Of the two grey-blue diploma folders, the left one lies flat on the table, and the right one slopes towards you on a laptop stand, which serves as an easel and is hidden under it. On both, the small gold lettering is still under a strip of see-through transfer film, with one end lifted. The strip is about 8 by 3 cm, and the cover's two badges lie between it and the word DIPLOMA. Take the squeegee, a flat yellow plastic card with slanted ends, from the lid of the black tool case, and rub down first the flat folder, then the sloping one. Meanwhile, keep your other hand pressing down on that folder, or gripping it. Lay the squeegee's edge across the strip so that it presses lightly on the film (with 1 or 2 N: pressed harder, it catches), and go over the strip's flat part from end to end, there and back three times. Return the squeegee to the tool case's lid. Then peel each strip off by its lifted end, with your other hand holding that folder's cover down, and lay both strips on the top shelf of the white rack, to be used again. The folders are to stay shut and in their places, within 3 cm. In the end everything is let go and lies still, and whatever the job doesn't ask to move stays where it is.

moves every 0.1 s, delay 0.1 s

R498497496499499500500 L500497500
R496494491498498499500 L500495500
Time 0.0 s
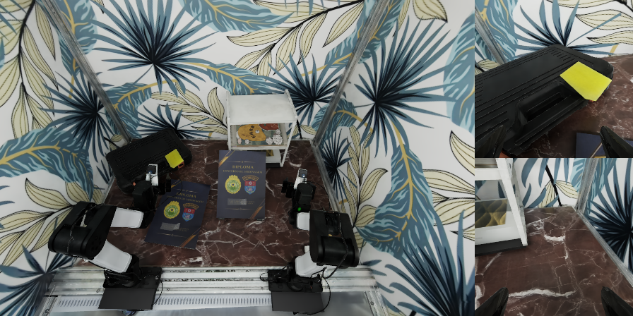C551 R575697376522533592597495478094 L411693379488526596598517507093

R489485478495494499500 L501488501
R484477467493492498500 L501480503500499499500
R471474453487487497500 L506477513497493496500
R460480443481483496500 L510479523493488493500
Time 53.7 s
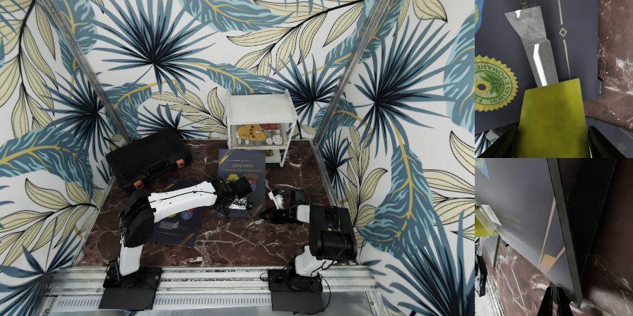C551 R530717340425561526566572521007 L489697348493591541480539410068

R500511481495502495500
R502514484495502495500
R505516486495502495500
R506517488495502494500
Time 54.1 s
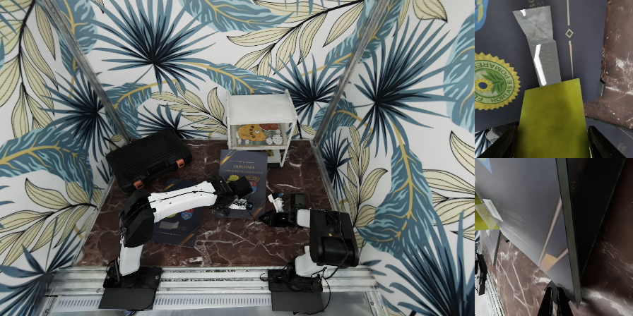C551 R530717337425560526566572522007 L489697348493591541480539410068

R507518488494502494500
R507518488493502494500
R507518488493502494500
R507517488493502493500
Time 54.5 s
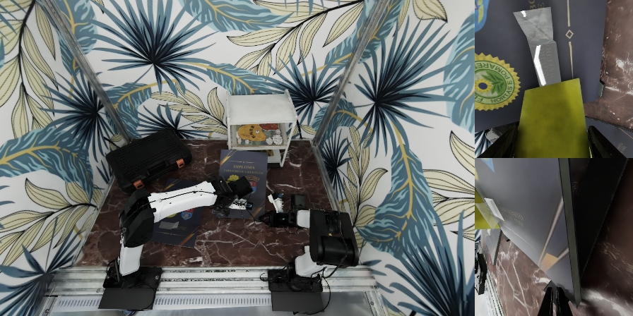C551 R530717337424559527565573523006 L489697348493591541480539410068

R507517488493502493500
R507517488493502493500
R507517488492502493500
R506517488492502493500
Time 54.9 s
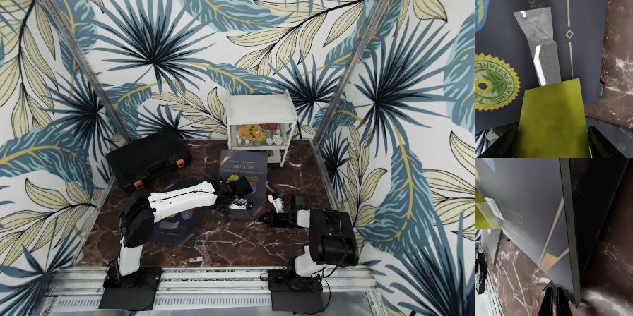C551 R530717337424559527565573524006 L489697348493591541480539410068

R506517488492502493500
R507517488492502493500 L500499500
R507517488492502493500 L500501501
R507517488492502493500 L500501501
R506517488492503493500 L500502502
R506517488492503493500 L500503503
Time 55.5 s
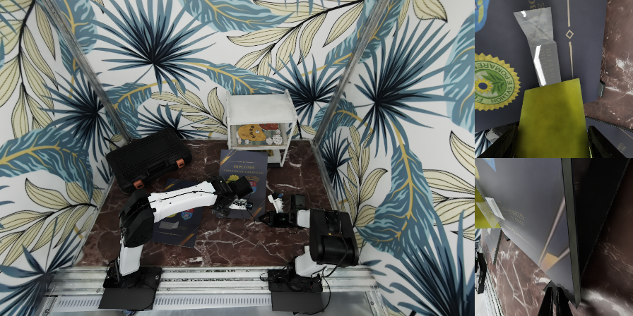C551 R530717337424559527565572524006 L489697348493591542480539410068

R507517488492503493500 L500504503
R507517488492503493500 L503505503
R507517488492503493500 L507505502500501500490
R507517488492503493500 L511506503500502499490
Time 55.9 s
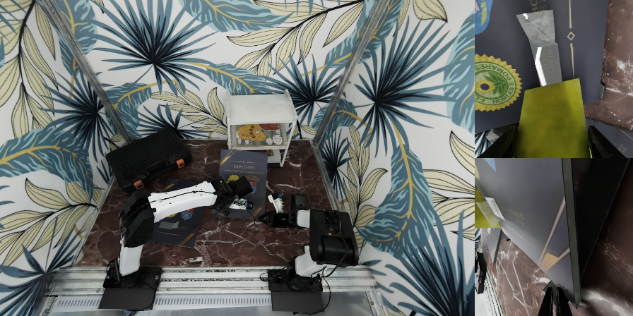C551 R530717337424559527565572524006 L489697348493591542480540410068

R506517488492503493500 L515507503
R507517488492503493500 L520507503501503499490
R507517488492503493500 L524507503501504498490
R507517488491503493500 L525507503501504498490
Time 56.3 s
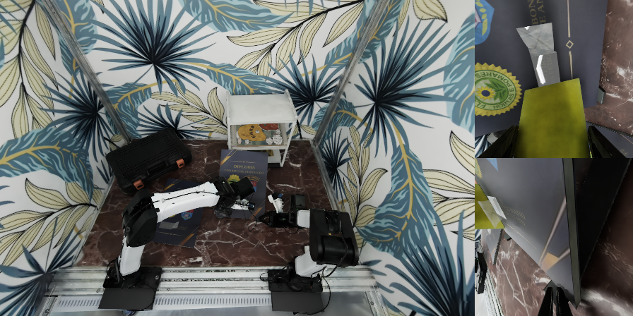C551 R530717337424559527564573524006 L492698348494591542479540411068

R507517488491503493500 L524506504501503498490
R507517488491503493500 L520507506501503498490
R507517488491503493500 L517507505501503499490
R507517488492503493500 L515507505
